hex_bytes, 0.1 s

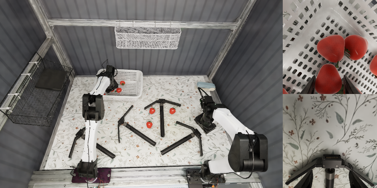R 390 827 375, 15 99 7, 48 -1 -88, 58. L -211 878 709, -7 92 38, 81 -17 57, 44. Camera 912, 2 80 60, 100 -2 0

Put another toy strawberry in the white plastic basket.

8008008008008008005F080380077E7F77ED8365D4
